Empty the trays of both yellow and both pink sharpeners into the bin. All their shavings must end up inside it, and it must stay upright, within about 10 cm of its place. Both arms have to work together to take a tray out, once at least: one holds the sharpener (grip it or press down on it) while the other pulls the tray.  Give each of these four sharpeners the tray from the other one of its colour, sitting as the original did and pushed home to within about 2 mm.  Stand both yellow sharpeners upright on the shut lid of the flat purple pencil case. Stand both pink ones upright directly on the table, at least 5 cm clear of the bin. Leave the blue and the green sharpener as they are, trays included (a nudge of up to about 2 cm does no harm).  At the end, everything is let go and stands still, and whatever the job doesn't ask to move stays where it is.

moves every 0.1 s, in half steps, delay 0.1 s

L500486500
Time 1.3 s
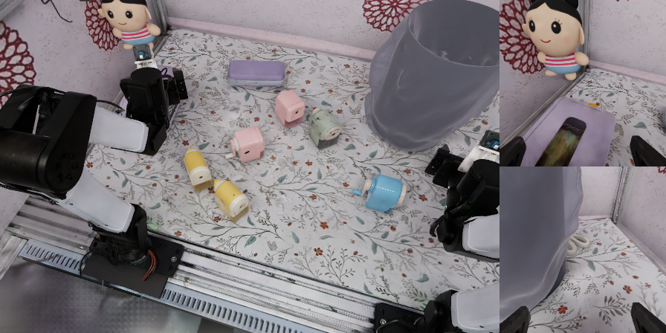C558 R615648347548527584587496452091 L437637404479520596598500521090

L502472499
L515460489496512501500
L528446483494522500500
L555464467484544501500
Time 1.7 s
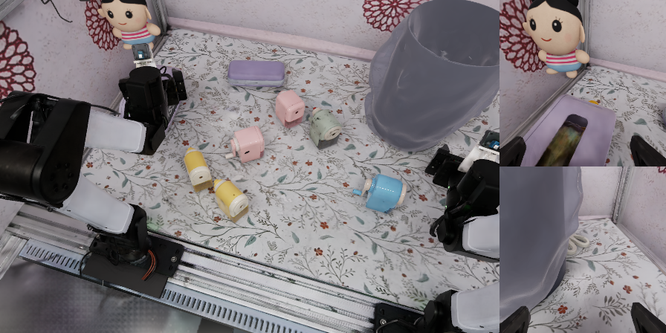C558 R615648347548527584587496452091 L437636403481522596598500520090

L575494452472562504500
L606532428457588511500
L627554409446606516500
L644564391442620524500
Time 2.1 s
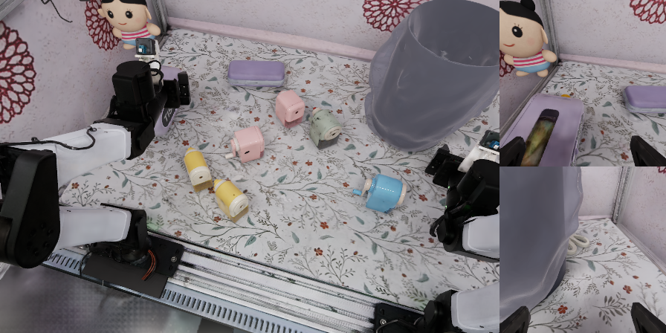C558 R615648347548527584587496452091 L447632395509531595600501490090

L653560378444628528500
L649556373449628532500
L642552371454626535500
L617546383464608532500
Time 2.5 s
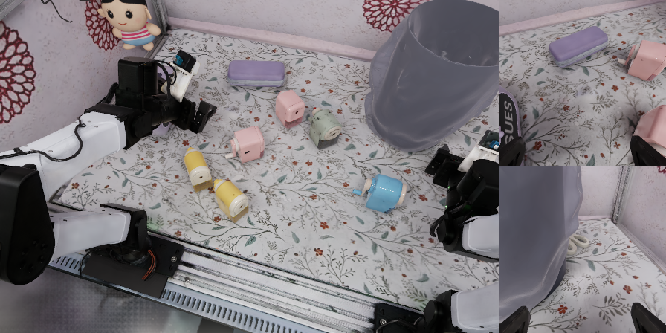C558 R615648347548527584587496452091 L467640379551558564577503437090

L590536397471592528500
L558522422481566520500
L537508445488548514500
L519500465494530506500
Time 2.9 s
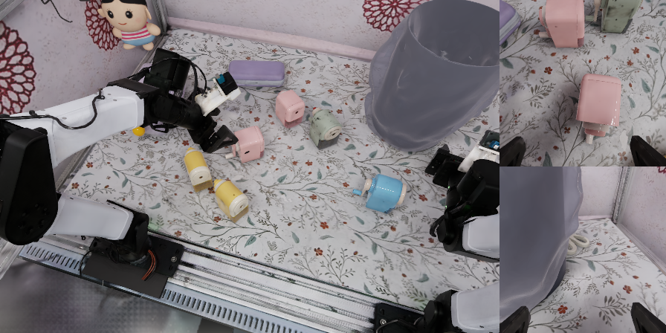C558 R615648347548527584587496452091 L480646366562573529544499410090

L511494480497518503500
L507490489498512501500
L508488493499508498500
L509486495501508498500
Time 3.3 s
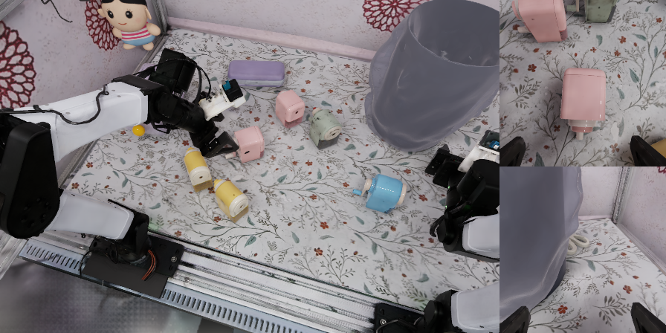C558 R615648347548527584587496452091 L481647363561576523537498407090

L509486495501508496500
L508486498501506498500
L506490498
L502496499
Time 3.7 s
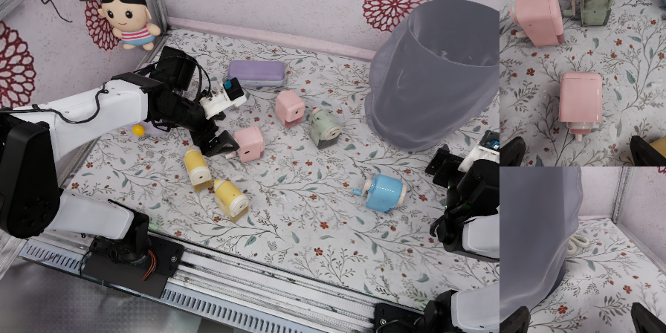C558 R615648347548527584587496452091 L482646363563575522535498406090

hold
hold
hold
hold
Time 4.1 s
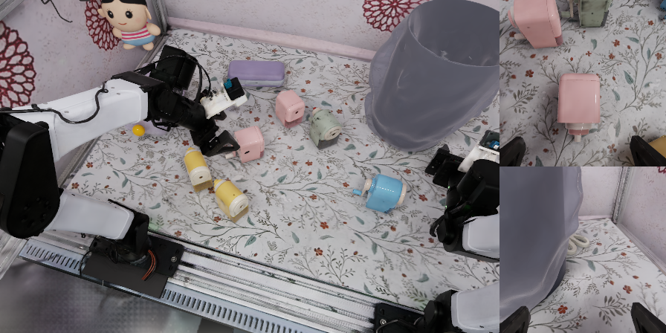C558 R615648347548527584587496452091 L482645362563575521534498406090

R499488496 L510510505
R496474493 L521518508
R486438483 L543542516500502500500
R480410477502498499500 L556562525
R457422476498488501500 L546574528
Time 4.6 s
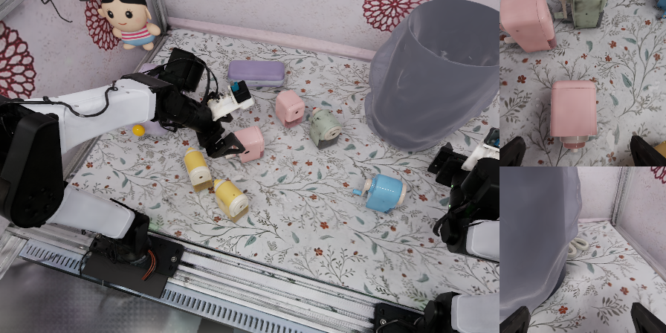C558 R614642345547525584588497452091 L486649362564575517530497405090

R435452480490476503500 L529578525504494499500
R394500482482458503500 L510564520506492498500
R363524483480444504500 L503548516506492498500
R336526483482432501494 L498528515506492500500
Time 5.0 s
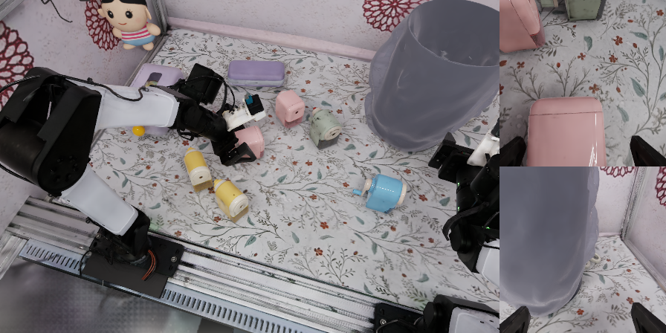C558 R603630343536522591593498463091 L492660364564575515528495404090

R326532478482426501494 L495516512504492501500
R323530477483424499494 L494514508502492501487
R325528474485424500500 L490516503501492502487
R325526474487424498500 L490518501499492504482
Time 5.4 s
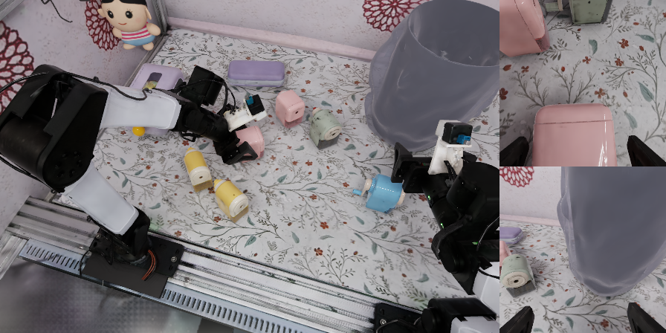C558 R576630341499526596600498502083 L493660366565573518528498404081

R327520474489424499500 L489520499497492505489
R325512476494424500495 L491516499497494505460
R326496478496424501495 L494512500499496502462
R332472485506428505495 L498506499501498502475
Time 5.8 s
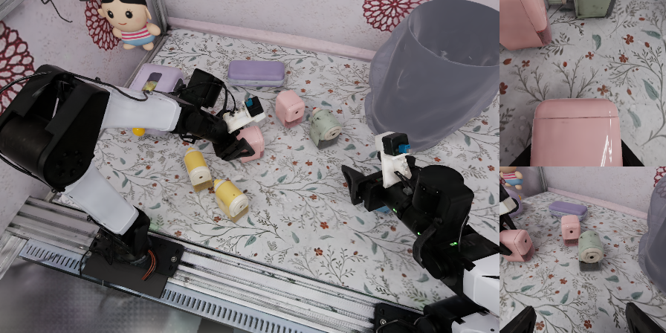C558 R549638337462537585591500541079 L492662366564574519531498405055

R340454490511432509500 L498506499499498502475
R368454505513448509500 L495490497499500502475
R391458519513462509500 L493474496
R421460528513476509500 L500444485499518502490
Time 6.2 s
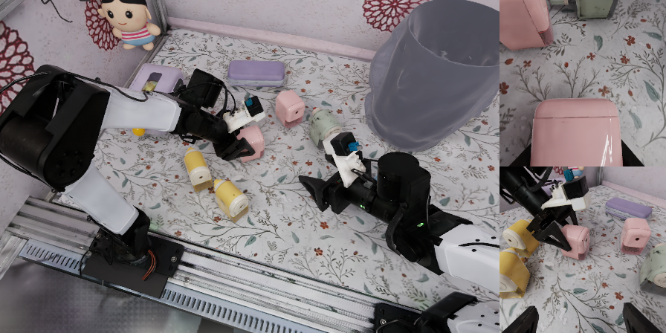C558 R527638337437539567574503568076 L492662366564574520532498405055

R440462531512486507500 L508414477501534502490
R463464522512492507500 L526386461501568498490
R474468512512494505500 L540370446504596493490
R485472507510496505500 L544368426500618492490
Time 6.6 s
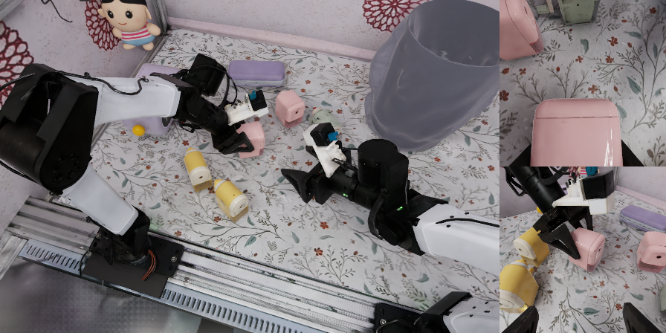C558 R519637341432537563569503572076 L493653365563577509517498401055

R487476506509496503500 L540386404494628494490
R487476506509496503500 L528406393489622497490
R487476506509496503500 L517412390484612496490
R489480504507498504500 L504426405484584495490
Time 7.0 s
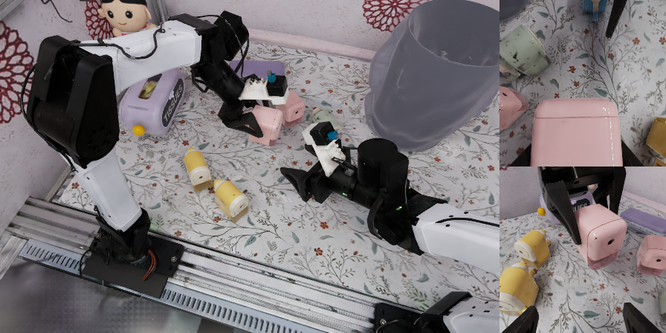C558 R518636341432535564569502573076 L500637361558578478462502408055

R492486502 L495436422483562493490
R496494501 L489454436483538493490
L492462452485522492490
L497466463487512491490
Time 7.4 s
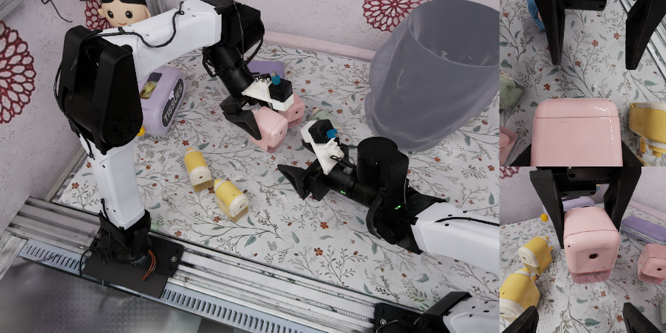C558 R517633341430533564568501574076 L500632355548578460437499422055

L502468472487508491490
L505468475489506491490
L506468477489504491490
L504472480489502491490
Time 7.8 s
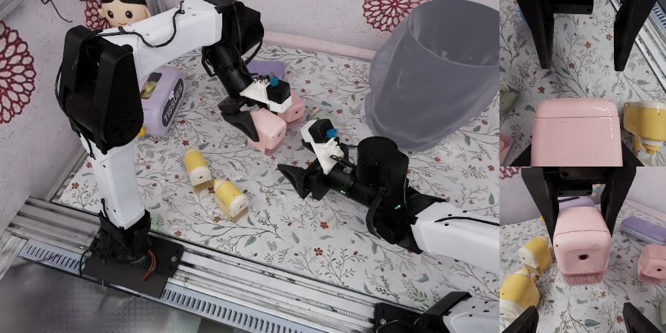C558 R517633341430532564568501574076 L500631353547577457434499425055

L504480484492502494490
L501486489494500495490
L501492496
hold
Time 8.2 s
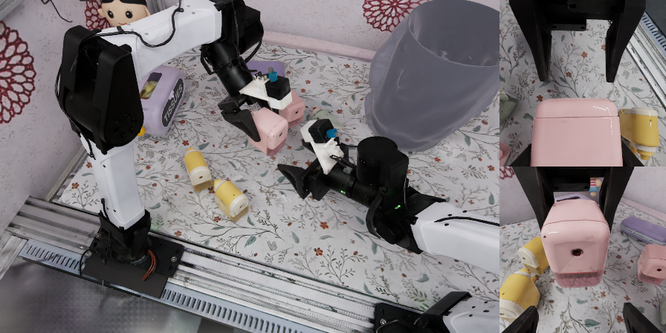C558 R517633341430532564568501574076 L500628351549574454433497425055

hold
hold
hold
R493500504499498498500
R486500509499496498500
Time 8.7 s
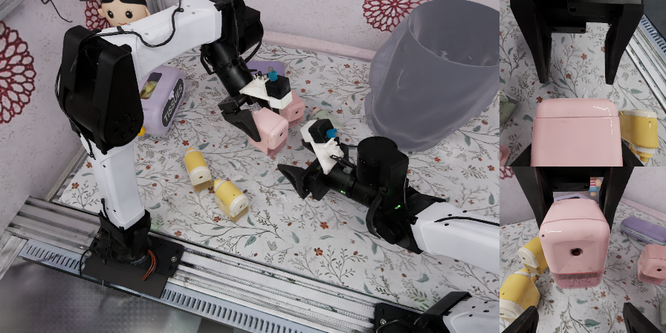C558 R517633341430532564568501574076 L501628351549573453433497425055

R474500518499492496500
R469502522499490496500
R470504518499492496500
R474506510497492497500
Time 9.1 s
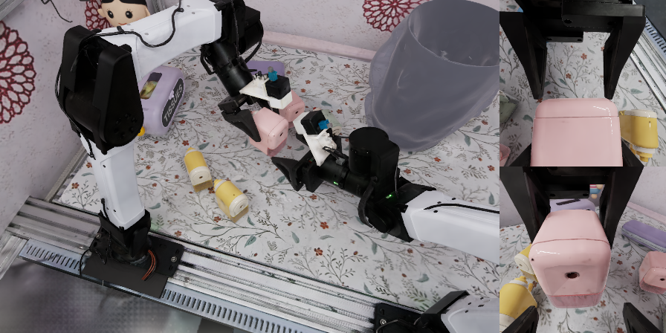C558 R513632346429532563567500574076 L501628351549573453433497425055

R478508505497494497500
R483506505497496497500
R488508502497496497500
R495510497
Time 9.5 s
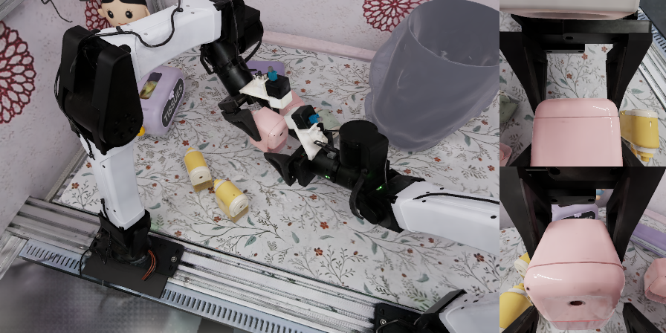C558 R510632348428533562565500576076 L501628351550573454433498425055

R499510496
R501512496
R501512496
R501510496
R501510496
R499508496
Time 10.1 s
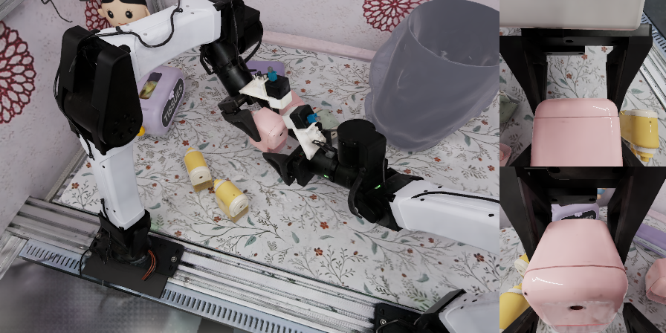C558 R510632348428533561565500576076 L501628351550573454433498425055

R499504498
hold
hold
hold
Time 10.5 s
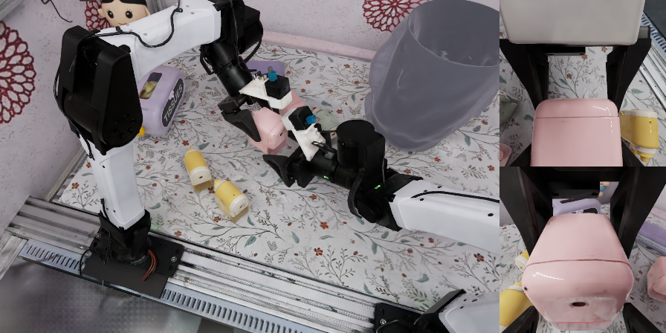C558 R509633347428535560564501577076 L501628351550573454434498425055

hold
R500498500502500499460
R500498500502500499460
R501498502502500499476
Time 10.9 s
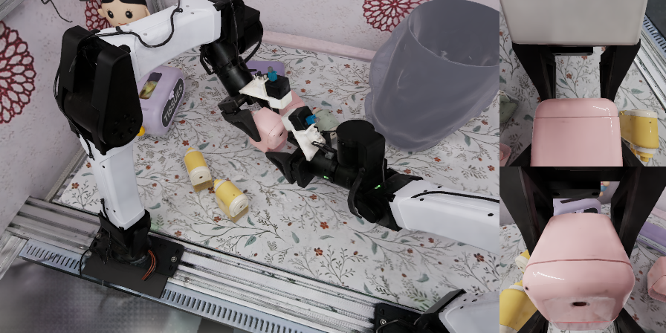C558 R509633347428535560564500577056 L501628351550573454434498425055

R501498502500500500480
R500498500500500500480
R500498500500500500480
R504498499
R507498496
R517498486
R526498475
R539498465
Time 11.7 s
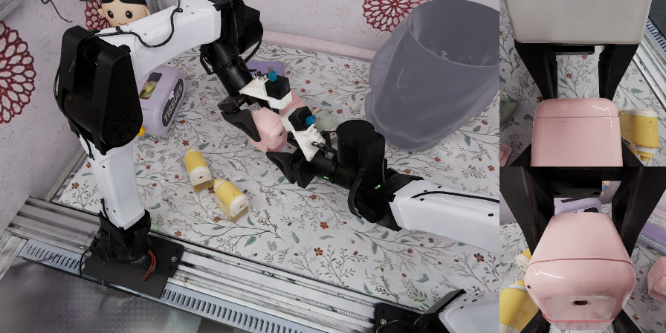C558 R510633347428535560564500577054 L500628351550574454434498425055

R548498458
R549498456
R547498456
R542498460
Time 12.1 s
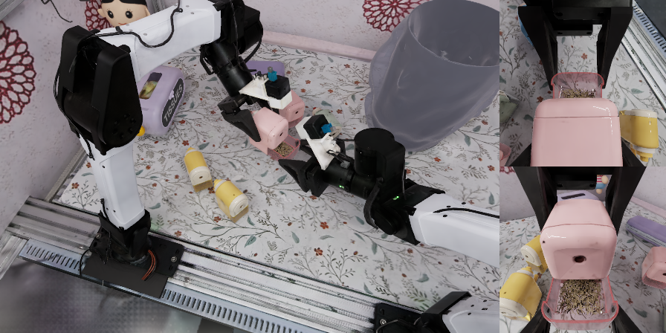C558 R516633342428535560564500577054 L500628351550573454434498425055

R539498463
R529498470
R522498476
R512502484
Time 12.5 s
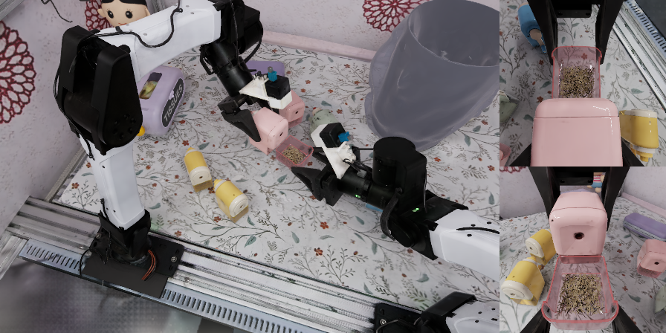C558 R522632337428535560564500577054 L500628351550574454434498425055

R510510486
R509514489
R509512489
R508512491
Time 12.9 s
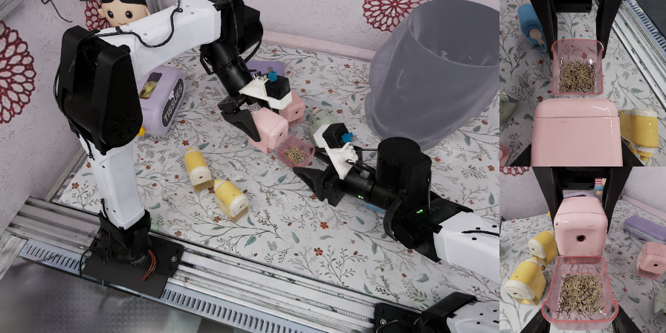C558 R522631337427534560564500577054 L500628351549574454434498425055

R508510491
R506508492
R505502494
hold
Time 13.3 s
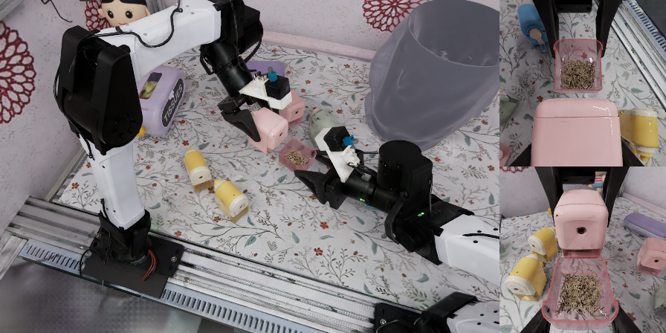C558 R523633336428535560564500577054 L500628351549574454434498425055

hold
hold
hold
R505492496 L500510500
R510482493 L502520501500498500490
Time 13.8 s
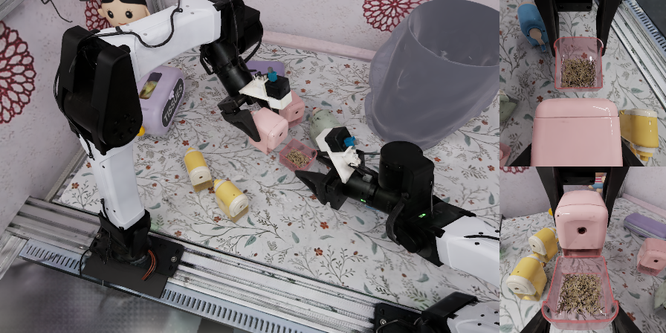C558 R523632335428535560564500577054 L500628351549574454434498425055

R528450483 L503550503500492500490
R540426475502502499490 L506570506502488499490
R564402483504506499490 L509598510503482497490
R579392492506510498490 L516610518507478496490
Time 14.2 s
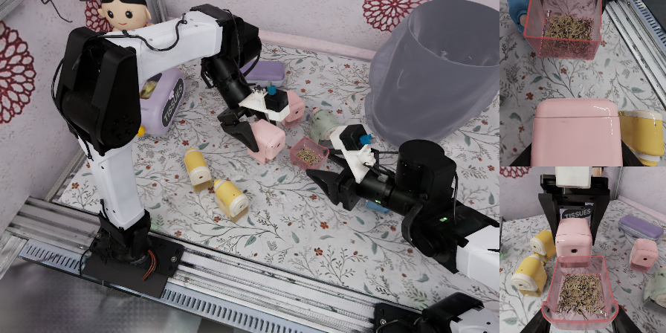C558 R529625333429533562566499576054 L499638349549574453436493423055

R605402510503516495490 L520608523510480493490
R618414516500518494490 L524596530512484490490
R622418521500520492490 L525574532514492490490
R619414520502516493490 L521562529510496493490
